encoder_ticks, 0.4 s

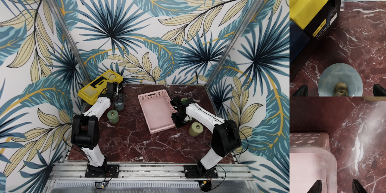R joints 24 97 73 -65 0 96, 274 -178 84, -2 0 -100, -95 -30 2, 38. L joints -7 102 77 -25 -3 -4, 474 262 131, 63 -1 -78, -2 -100 -1, 89. Camera -97 59 880, 62 -1 -79, 0 -100 2
2323,3152,2879,1304,2045,3143,38,1974,3206,2921,1764,2010,2005,89

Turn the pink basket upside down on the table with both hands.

2321,3155,2874,1322,2049,3143,38,1974,3206,2921,1764,2010,2005,89
